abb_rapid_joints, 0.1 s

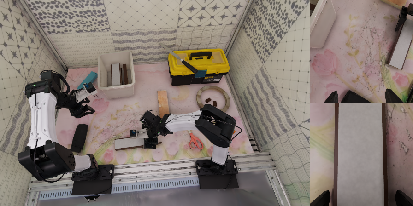R joints 60 105 55 -15 -16 -33, 154 55 21, -5 48 -87, 100 10 -1, 85. L joints 16 77 79 -83 30 74, 248 295 244, 27 -46 -85, -87 -50 -1, 61. Camera -158 9 920, 52 -2 -85, -4 -100 0
T_ROB_R: MoveAbsJ [60.3,105.4,55.2,-15.2,-16.4,-32.9], vmax, fine, tool0;
T_ROB_R: g_MoveTo 84.9;
T_ROB_L: MoveAbsJ [16.4,76.9,79.2,-83.2,29.6,74.2], vmax, fine, tool0;
T_ROB_L: g_MoveTo 61.1;

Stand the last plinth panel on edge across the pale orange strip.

T_ROB_R: MoveAbsJ [61.1,105.7,54.4,-13.5,-15.7,-32.0], vmax, fine, tool0;
T_ROB_R: g_MoveTo 85.2;
T_ROB_L: g_MoveTo 59.9;
